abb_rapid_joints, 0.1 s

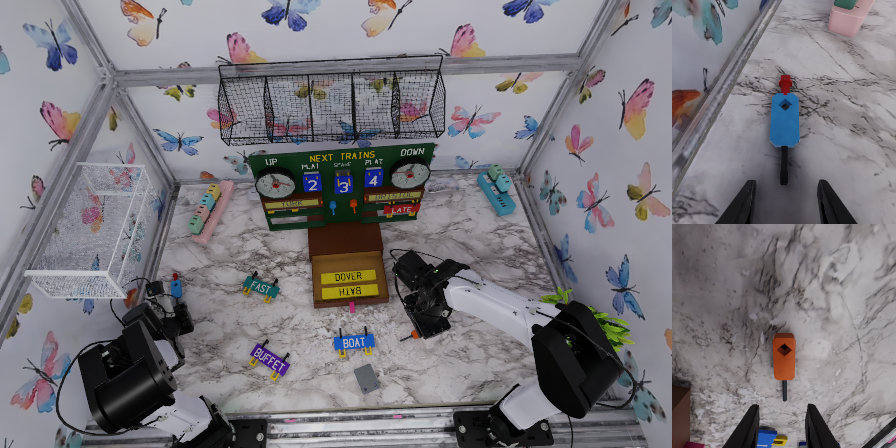R joints 34 91 57 -55 0 105, 216 -155 64, 0 1 -100, -94 -33 -1, 34. L joints 35 93 18 35 16 12, 299 461 26, 77 20 -61, 26 -96 1, 41. Camera -89 36 945, 57 0 -82, -3 -100 -2
T_ROB_R: MoveAbsJ [34.4,91.3,57.3,-55.4,0.5,104.9], vmax, fine, tool0;
T_ROB_R: g_MoveTo 33.6;
T_ROB_L: MoveAbsJ [34.9,92.5,18.3,35.2,16.0,11.9], vmax, fine, tool0;
T_ROB_L: g_MoveTo 41.4;

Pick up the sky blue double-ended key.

T_ROB_R: g_MoveTo 34.9;
T_ROB_L: MoveAbsJ [33.6,97.9,21.5,39.1,15.4,11.4], vmax, fine, tool0;
T_ROB_L: g_MoveTo 40.6;
